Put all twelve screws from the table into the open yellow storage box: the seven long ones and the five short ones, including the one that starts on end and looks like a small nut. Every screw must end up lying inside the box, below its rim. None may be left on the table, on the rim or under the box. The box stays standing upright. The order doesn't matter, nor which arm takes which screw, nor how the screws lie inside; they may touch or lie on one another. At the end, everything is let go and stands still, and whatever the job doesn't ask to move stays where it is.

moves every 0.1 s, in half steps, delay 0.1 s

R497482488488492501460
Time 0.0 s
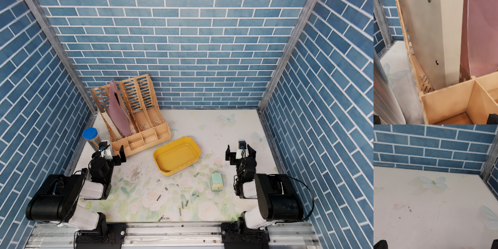C551 R568692375508517598599486494094 L406694373488520597599502512093

R492464479476484503460
R475438461468476505460
R453438451457472504470
R433488440443470504479
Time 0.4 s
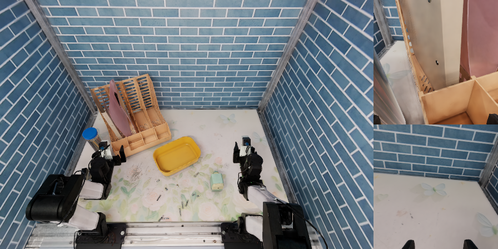C551 R568678372504517598599486499038 L406694373488520597599502512093

R423528432432470503494
R433552440436474501500
R433544438441476498500
R431522438449478498500
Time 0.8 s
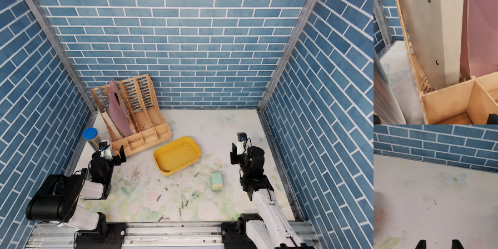C551 R558674365490538592598489515025 L406694373488520597599502512093

R437506445462480496500
R439496446465484495500
R441500446465486493500
R445498453469488494500
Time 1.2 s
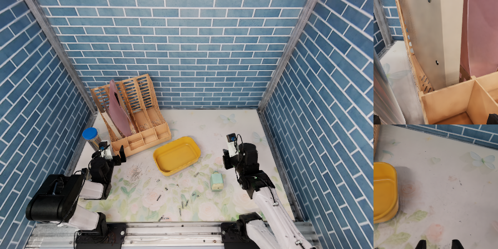C551 R546675358479555581595491531025 L406694373488520597599502512093

R445500453469488492500
R445506451466488491500
R448502456469490492500
R446500457471490492500
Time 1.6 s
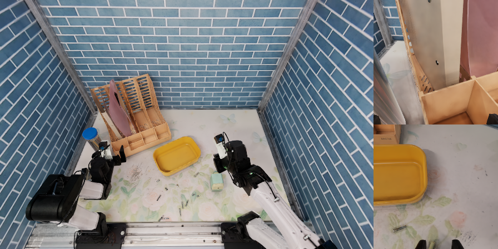C551 R534675351473567569590493543025 L406694373488520597599502512093

R444502456470490490500
R449502460472490489500
R447502461472488489500
R447502459471488487500
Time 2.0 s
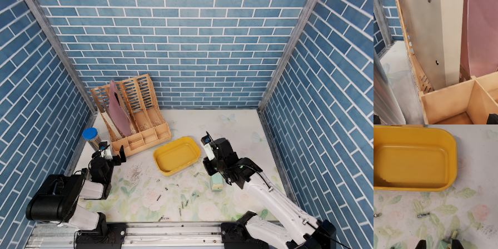C551 R523675346470577556585495552025 L406694373488520597599502512093

R449500460476488488500
R454502463475488486500
R466502468477490486500
R469500471480490487500
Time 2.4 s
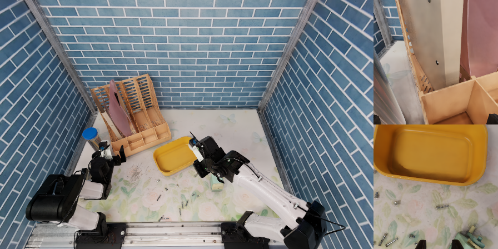C551 R514676341471585543580497560025 L406694373488520597599502512093

R476500474482492488500
R482500474482490488500
R485498477480490489500
R488498479480488489500
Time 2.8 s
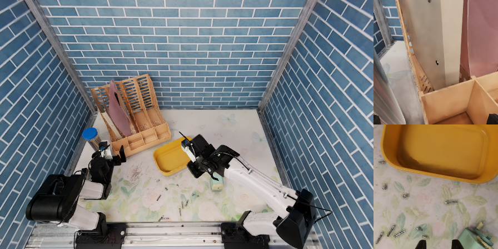C551 R509677339474590535576497564025 L406694373488520597599502512093

R487498477480486489500
R491498476485486490500
R490498474485486490500
R490500474485484490500
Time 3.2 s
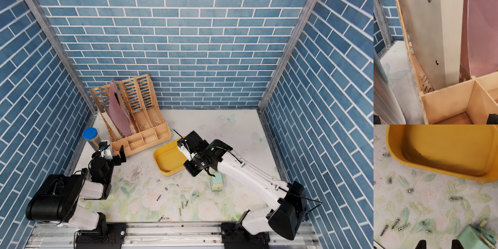C551 R507677338477593528574498568025 L406694373488520597599502512093

R492498479487488491500
R497498482490490494500
R501496483493494496500
R501494483493496498500
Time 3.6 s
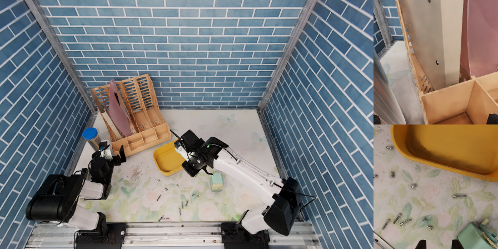C551 R506678337479595523571498571025 L406694373488520597599502512093

R500494485496496499500
R499494488496496499500
R499496490
R500496492
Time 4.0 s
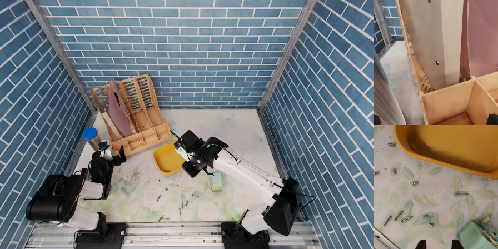C551 R506677336479595522570499572025 L406694373488520597599502512093

R501500496
hold
hold
hold
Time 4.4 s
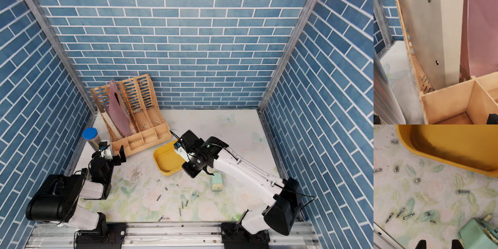C551 R506677335479596520569499572025 L406694373488520597599502512093

hold
R502510508497484497500
R506520513495470495500
R509536518493456491500
R512546521493450491500
R512552521495446491500
